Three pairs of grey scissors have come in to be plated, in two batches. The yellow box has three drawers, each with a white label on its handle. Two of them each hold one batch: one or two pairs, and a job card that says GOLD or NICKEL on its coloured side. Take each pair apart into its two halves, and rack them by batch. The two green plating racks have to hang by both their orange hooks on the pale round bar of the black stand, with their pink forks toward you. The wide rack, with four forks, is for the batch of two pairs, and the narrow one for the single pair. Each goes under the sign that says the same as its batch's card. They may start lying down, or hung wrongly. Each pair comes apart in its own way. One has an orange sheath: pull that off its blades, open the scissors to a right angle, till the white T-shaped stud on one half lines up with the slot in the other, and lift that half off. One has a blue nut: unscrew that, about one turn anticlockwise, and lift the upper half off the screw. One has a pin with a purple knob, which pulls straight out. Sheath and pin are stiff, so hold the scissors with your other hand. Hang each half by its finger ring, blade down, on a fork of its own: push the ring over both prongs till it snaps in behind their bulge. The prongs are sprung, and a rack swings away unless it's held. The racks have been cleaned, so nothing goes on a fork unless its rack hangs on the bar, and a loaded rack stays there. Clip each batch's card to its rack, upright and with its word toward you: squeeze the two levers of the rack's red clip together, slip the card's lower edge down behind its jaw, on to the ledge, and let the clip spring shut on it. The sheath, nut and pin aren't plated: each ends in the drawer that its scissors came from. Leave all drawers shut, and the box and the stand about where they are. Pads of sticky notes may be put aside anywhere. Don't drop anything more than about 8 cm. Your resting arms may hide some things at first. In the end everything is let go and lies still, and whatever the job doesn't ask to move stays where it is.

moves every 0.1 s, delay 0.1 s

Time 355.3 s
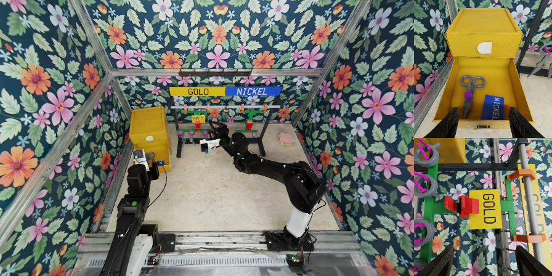C550 R506646391439494579504400496071 L434662351482541589598501520055

L497516504464501492500
L498516506466501492500
L499521506469501492500
L502524502474501493500
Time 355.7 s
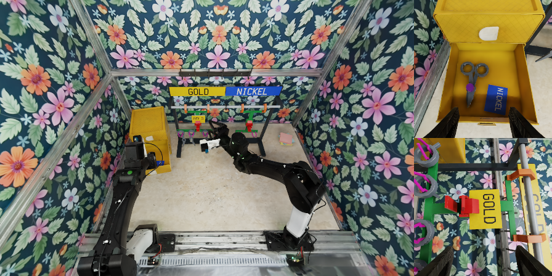C550 R506646391439494579504400496071 L431663356484566573598501520055

L503523499478501494500
L503519497483500496500
L502515497487500496500
L501513496489499497500
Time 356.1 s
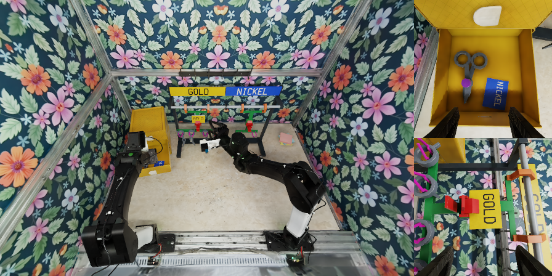C550 R506646391439494579504400496071 L432668360488582556598501519055

L501513497490499497500
L501513498491499497500
L502513499491499497500
L502512499491499497500
